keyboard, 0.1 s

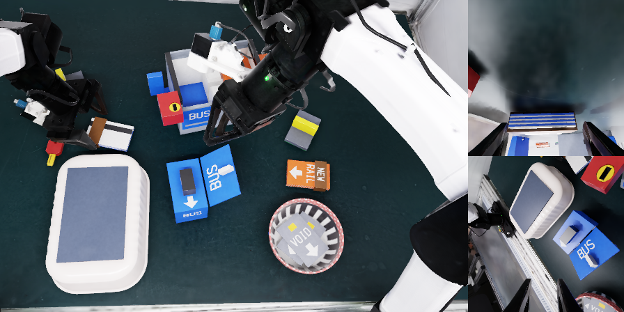R 19 484 268, -56 79 -25, 55 58 60, 25. L -216 691 386, 43 90 -5, 16 -2 99, 75. Camera 714, 8 90 44, 100 -9 0

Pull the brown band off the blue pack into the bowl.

L> r1 w1 x41
